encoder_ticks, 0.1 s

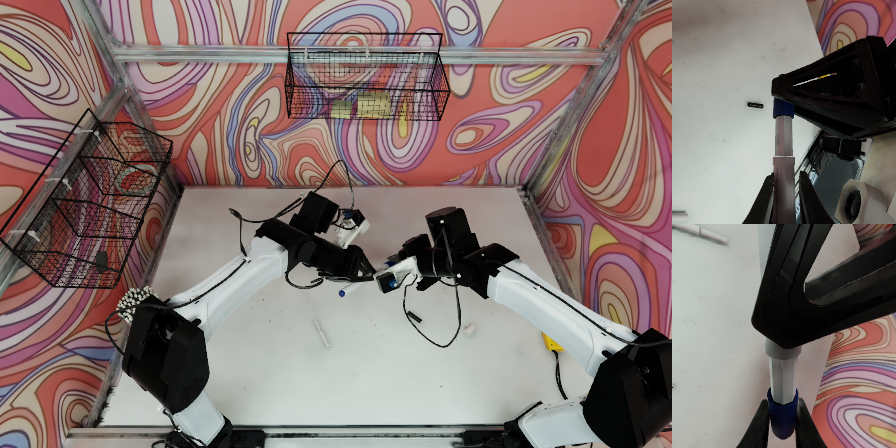R joints 28 84 65 -28 -15 -89, 334 -73 187, 45 55 -70, 65 33 68, 17. L joints -34 96 81 -42 39 -19, 288 -9 207, 1 -76 -65, -44 -58 68, 17. Camera -119 56 880, 63 0 -78, 0 -100 0
2371,3008,2792,1729,1872,1033,17,1664,3141,2972,1570,2490,1833,17

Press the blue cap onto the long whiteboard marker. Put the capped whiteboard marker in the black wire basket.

2374,3007,2794,1727,1871,1032,0,1665,3142,2973,1568,2494,1834,0
